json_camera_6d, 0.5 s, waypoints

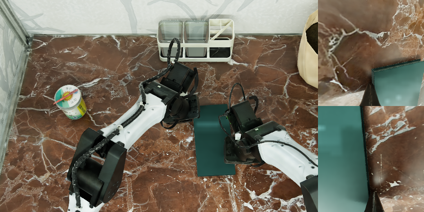R 213 135 1064, -7 27 96, 100 6 6, 0. L 92 27 1127, 40 22 89, 91 -17 -37, 0. Camera 1043, -8 -44 -90
{"right": {"position": [0.213, 0.135, 1.064], "rotation": [0.045, -0.960, 0.275, 0.997, 0.062, 0.055], "gripper": 0.000}, "left": {"position": [0.092, 0.027, 1.127], "rotation": [-0.070, -0.960, 0.272, 0.914, -0.171, -0.368], "gripper": 0.000}}

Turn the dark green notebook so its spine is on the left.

{"right": {"position": [0.201, 0.150, 1.052], "rotation": [0.078, -0.956, 0.282, 0.995, 0.092, 0.039], "gripper": 0.000}, "left": {"position": [0.090, 0.023, 1.129], "rotation": [-0.009, -0.954, 0.300, 0.910, -0.131, -0.392], "gripper": 0.000}}
